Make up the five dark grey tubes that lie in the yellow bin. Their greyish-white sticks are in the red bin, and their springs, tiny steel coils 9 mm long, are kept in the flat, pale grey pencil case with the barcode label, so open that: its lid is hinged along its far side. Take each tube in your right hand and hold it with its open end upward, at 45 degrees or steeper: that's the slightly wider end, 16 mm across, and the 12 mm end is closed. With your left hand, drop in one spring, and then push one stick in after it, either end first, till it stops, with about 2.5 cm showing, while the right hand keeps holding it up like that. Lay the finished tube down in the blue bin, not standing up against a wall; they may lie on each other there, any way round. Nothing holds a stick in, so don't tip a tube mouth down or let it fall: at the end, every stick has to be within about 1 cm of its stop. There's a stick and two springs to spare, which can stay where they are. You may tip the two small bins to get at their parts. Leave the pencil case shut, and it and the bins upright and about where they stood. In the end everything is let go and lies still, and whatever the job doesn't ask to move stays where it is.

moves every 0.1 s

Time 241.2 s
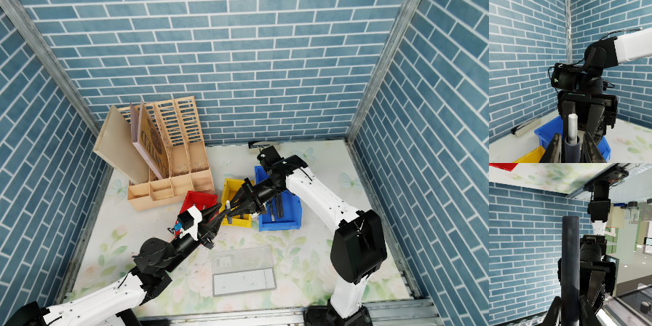C552 R482658333413526459543503410014 L481647330572479566568504427018

R511515502519495487490 L498503496499501502500
R515517500522494485490 L499511496496500506500
R517517498523493483490 L501518496493500509500
R518517498524491483490 L501522495492500510500
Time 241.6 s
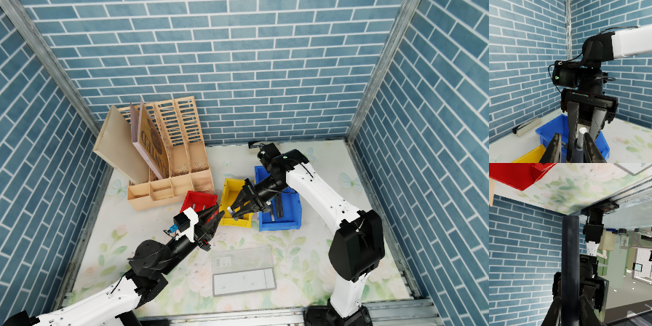C552 R486661333419544462549515414014 L479646329572481567568503427018

R519516498525490483490 L502526495491500512500
R521516499525490483490 L504524495491501513500
R521515500526490483490 L505521495492501513500
R522512500526489483490 L506520495492500514500
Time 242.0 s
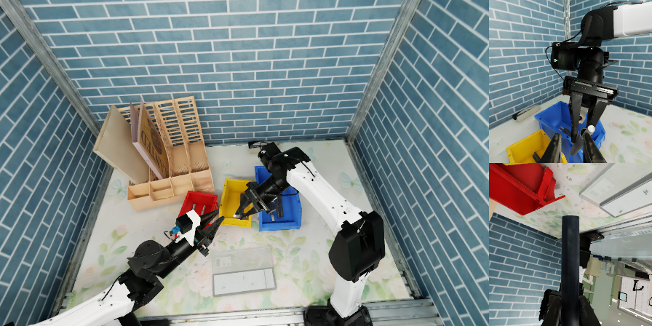C552 R491667334430563466559524423014 L479651327574492567567503426018

R523509501527489483490 L506519495492500514500
R526510502526488482490 L506518495492500514500
R527512503524488482490 L504517495492500514500
R528513505523487481490 L504518494492500514500
